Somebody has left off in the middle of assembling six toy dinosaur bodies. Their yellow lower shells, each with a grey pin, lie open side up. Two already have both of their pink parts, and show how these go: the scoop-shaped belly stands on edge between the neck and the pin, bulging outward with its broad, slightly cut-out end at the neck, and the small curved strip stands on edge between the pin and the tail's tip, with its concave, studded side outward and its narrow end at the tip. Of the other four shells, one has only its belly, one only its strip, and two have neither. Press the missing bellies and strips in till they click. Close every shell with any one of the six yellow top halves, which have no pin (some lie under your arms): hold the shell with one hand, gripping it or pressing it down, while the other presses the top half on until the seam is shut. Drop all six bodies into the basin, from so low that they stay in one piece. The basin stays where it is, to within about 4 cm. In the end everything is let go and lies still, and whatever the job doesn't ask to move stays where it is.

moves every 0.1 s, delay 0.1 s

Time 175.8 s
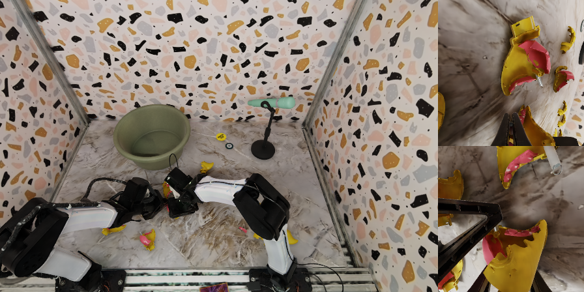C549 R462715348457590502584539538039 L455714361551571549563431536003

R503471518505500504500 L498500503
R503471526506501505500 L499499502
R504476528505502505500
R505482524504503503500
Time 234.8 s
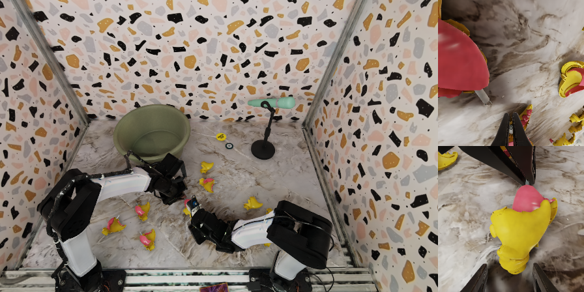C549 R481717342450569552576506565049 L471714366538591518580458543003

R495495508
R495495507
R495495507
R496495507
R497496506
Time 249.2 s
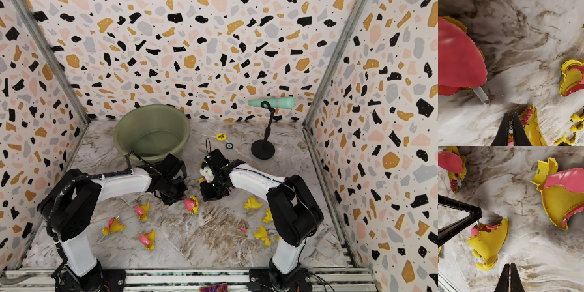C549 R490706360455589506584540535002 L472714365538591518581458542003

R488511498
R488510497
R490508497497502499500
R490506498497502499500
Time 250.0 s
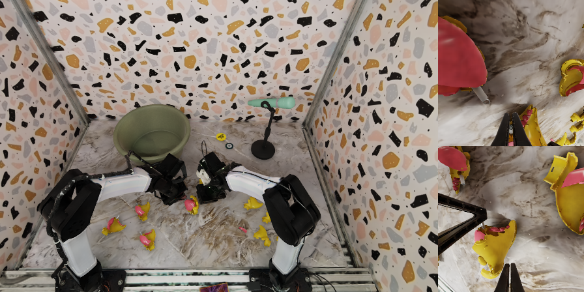C549 R486707358455589507584540536002 L472714365538591518581458542003

R489501502
R489502501
R490503500
R491503499497501499500
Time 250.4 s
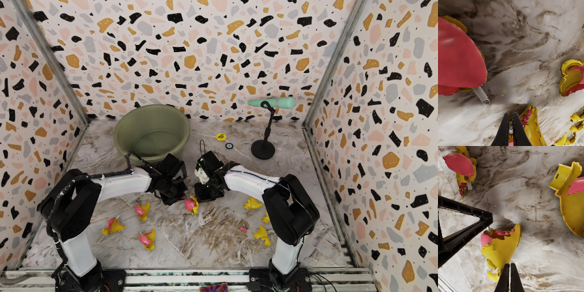C549 R484706359454589508584540536002 L472714365538591518581458542003

R493504499497501499500
R494505499497501499500
R495505498497501498500
R495505498497501498500
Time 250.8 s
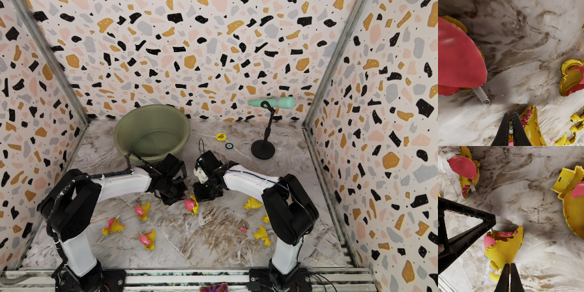C549 R484706359454588508584540536002 L472714365538591518581458542003

R495505498497501498500
R497505498
R499503498
hold
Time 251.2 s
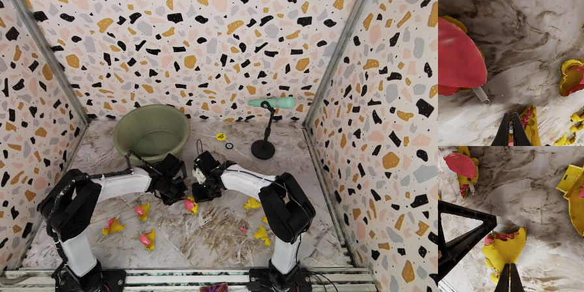C549 R482707359455589506585540535002 L472714365538591518581458542003

hold
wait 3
R499501500
R499501501
R497501501
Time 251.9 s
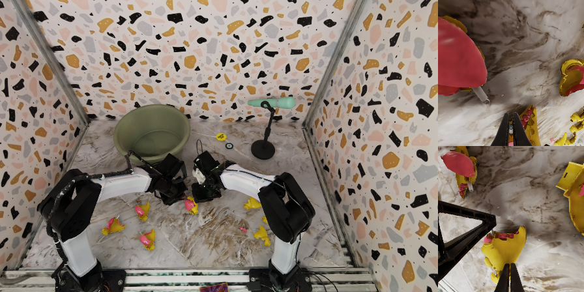C549 R482707359456590506585540534002 L472714365538591518581458542003

R496500500
R494500500
R494500500
R494501501501501501500
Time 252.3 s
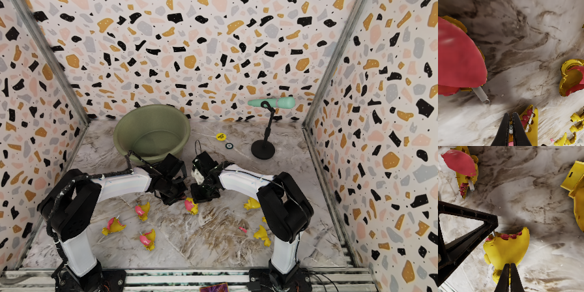C549 R481708358456590505585540535002 L472714365538591518581458542003

R494501502
R494502503
R494504503502500502500
R494506502
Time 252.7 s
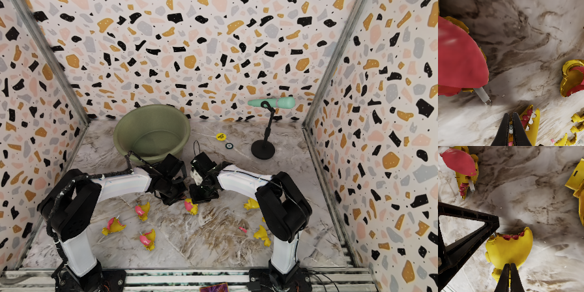C549 R480708358457590506586539534002 L471714365537591518581459542003

R495508501
R496510499
R498512496499499501500
R499511495
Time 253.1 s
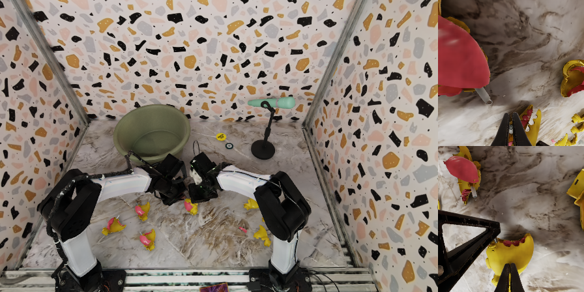C549 R479709360455589508585539535002 L471714365537591518581459542003

R499510495
R499510495
R499509495
R499509495
R499509495 L502499500
R500508495 L502499500
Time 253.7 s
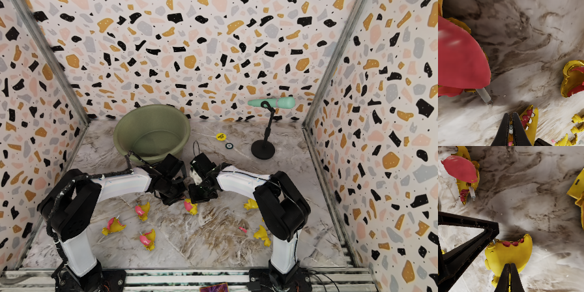C549 R479709360455589508585540535002 L471714365537591518581459542003

R500507495 L502499500
R500507495 L502499500
R500507495 L502499500
R500507495 L502499501
R500507495 L502499501
R500507495 L501499501
R501507495 L502499501
R501507495 L501499501
R501507495 L502499501
R500507496 L502499501
R499508497 L502499501
R499510498 L501499501
R500512499 L501499501
R500513499 L501499501
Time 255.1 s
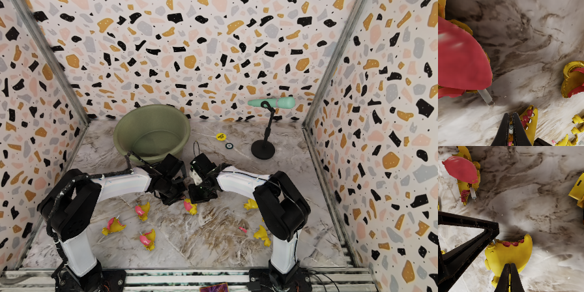C549 R479710360455589508585540535002 L471714365536591518581459543003

R501514499 L502499500
R501514498 L502499500
R502514498498499498500 L502499500
R502514498498500498500 L502499500
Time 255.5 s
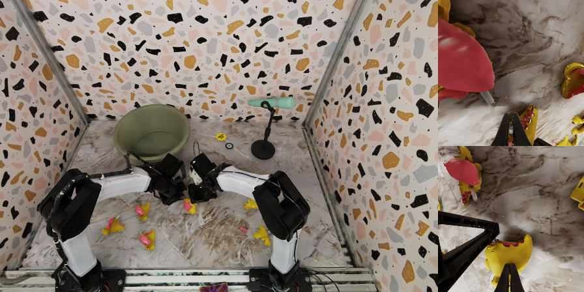C549 R479710360454588508584541535002 L470714366536591518581459543003

R502514498498500498500 L502499500
R502514498498500498500 L502499500
R502514498498500498500 L503498500
R502514498498500498500 L502499500
R502514498498500498500 L502499500
R502514498498500498500 L502498500
R502514498498500498500 L502499500
R502514498498500498500 L502499500
R502514498498500498500 L502499500
R502514498498500498500 L502499500
R500513497497499500500 L502499500
R498512497496498502500 L502499500
R496512499494498504500 L502499500
R495512500493498506500 L502499500
R494511501493497507500 L502499500
R493511502494497507500 L502499500
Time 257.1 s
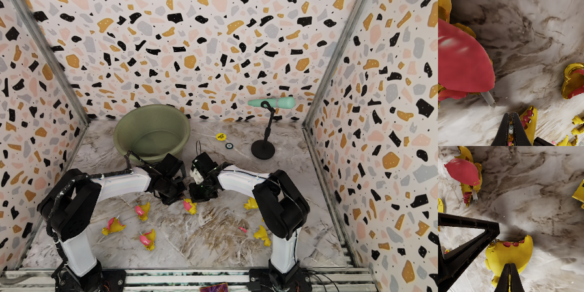C549 R478710360450587504583546532002 L470714366536591518581459543003

R493511504495497507500 L502499500
R492511506496497506500 L502499500
R493512506498498505500 L502499500
R494512507500498503500 L502499500
